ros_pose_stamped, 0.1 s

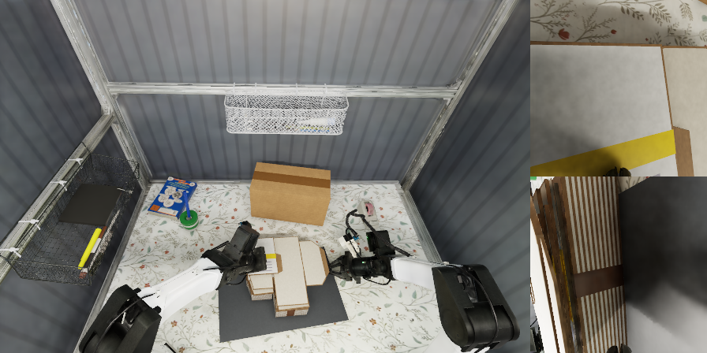R 307 -127 63, 15 83 -54, -3 -54 -84, 0. L 310 97 103, 47 -37 -80, 0 -91 42, 0. Camera -84 62 902, 69 3 -72, 4 -100 0
right_pose: {position: {x: 0.3067, y: -0.1267, z: 0.0625}, orientation: {x: -0.875, y: 0.048, z: -0.060, w: 0.478}}
right_gripper: {position: 0.0000}
left_pose: {position: {x: 0.3103, y: 0.0967, z: 0.1027}, orientation: {x: 0.946, y: 0.053, z: 0.239, w: 0.211}}
left_gripper: {position: 0.0000}

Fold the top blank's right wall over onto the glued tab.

right_pose: {position: {x: 0.3059, y: -0.1258, z: 0.0612}, orientation: {x: -0.876, y: 0.049, z: -0.057, w: 0.477}}
left_pose: {position: {x: 0.3029, y: 0.1024, z: 0.0930}, orientation: {x: 0.954, y: 0.055, z: 0.218, w: 0.199}}
